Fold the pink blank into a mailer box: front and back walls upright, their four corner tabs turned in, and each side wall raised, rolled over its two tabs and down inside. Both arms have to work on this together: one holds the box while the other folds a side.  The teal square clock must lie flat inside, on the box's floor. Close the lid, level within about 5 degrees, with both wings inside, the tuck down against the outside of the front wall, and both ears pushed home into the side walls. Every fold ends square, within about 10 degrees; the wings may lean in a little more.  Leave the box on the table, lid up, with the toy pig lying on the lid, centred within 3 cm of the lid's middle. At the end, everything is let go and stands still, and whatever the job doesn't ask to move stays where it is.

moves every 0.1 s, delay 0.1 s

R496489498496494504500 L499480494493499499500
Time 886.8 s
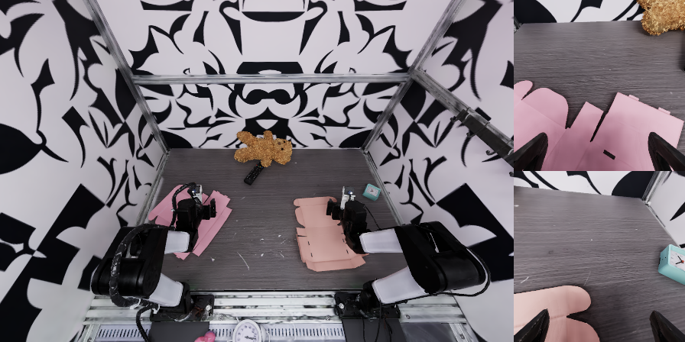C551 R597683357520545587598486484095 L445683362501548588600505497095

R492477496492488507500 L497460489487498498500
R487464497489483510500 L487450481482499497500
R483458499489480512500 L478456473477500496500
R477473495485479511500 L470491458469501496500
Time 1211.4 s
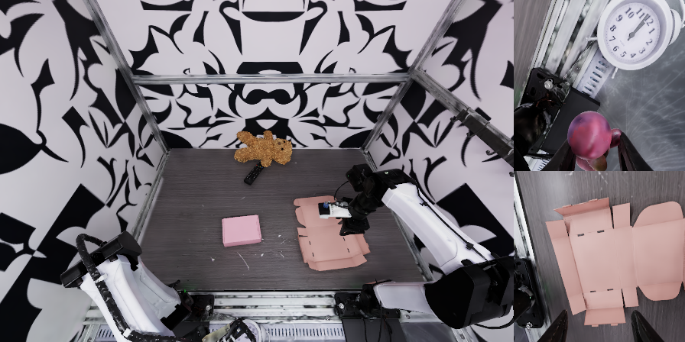C551 R575657320481598492509509599060 L473669242504599512548509413040

L531491532503511501500
L530493534503512501500
L529493537502512500500
L527494535502512499500
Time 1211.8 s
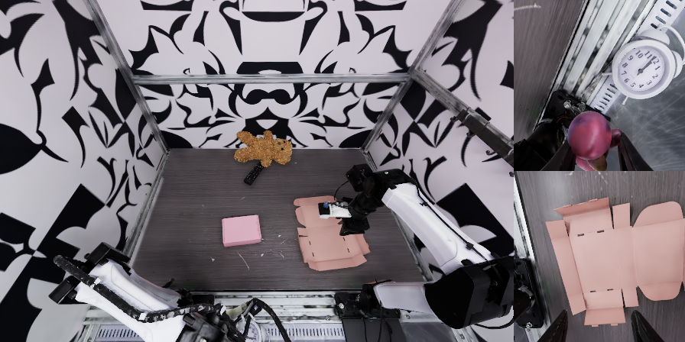C551 R575657320481598492509509599060 L481666252501599513546511412040

L522495537502512498500
L519496540502512497500
L517497541502511496500
L516497543502511496500
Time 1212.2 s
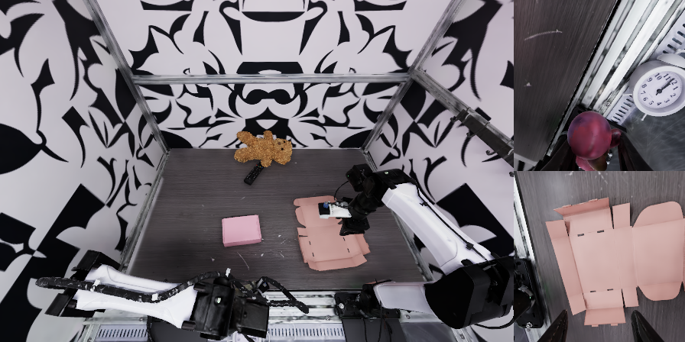C551 R575657320481598492509509599060 L485665264498599513543512411040

L515497544502511495500
L514497546502511495500
L515498546502511495500
L515500547502511495500
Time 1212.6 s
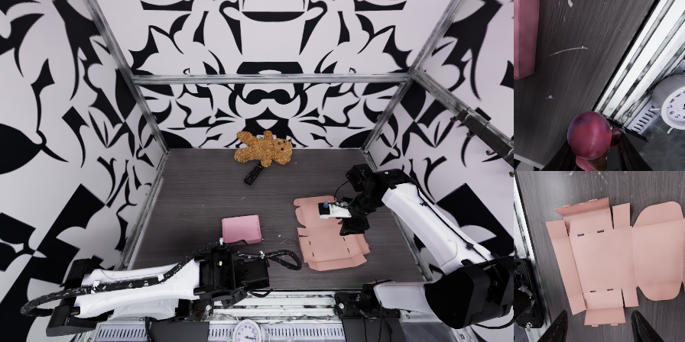C551 R575657320481598492509509599060 L485665278498599512541512409040

L516501546501511495500
L516503547502511494500
L517503549502511494500
L517504549503510494500
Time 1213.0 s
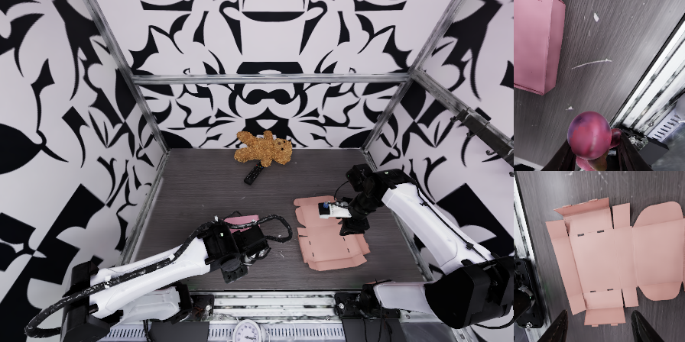C551 R575657320481598492509509599060 L485667291498599511538510408040

L517504551503509494500
L517505552504509493500
L516504553504509493500
L515505554504508493500
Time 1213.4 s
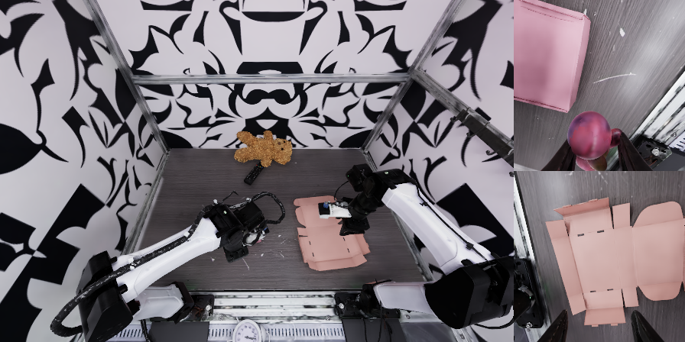C551 R575657320481598492509509599060 L486670306499600509534509406040

L515504555505508494500
L514504552505507494500
L513502541505507494500
L512505534505506494500
